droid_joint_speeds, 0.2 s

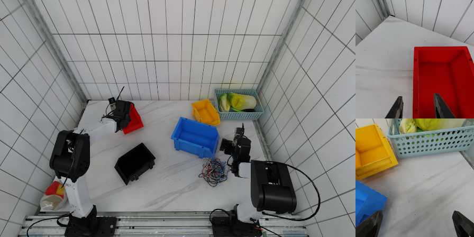R joints -7 89 24 36 -1 4, 383 -350 70, 87 -10 -49, -15 -99 -6, 96. L joints -13 113 79 -14 -33 -31, 514 271 115, 67 40 -62, 50 -86 -1, 40. Camera -112 -56 878, 63 0 -78, 0 -100 0

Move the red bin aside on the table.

[0.00, 0.00, 0.00, 0.00, 0.00, 0.00, 0.00, 0.00, -0.01, -0.02, 0.00, 0.01, 0.01, 0.58]
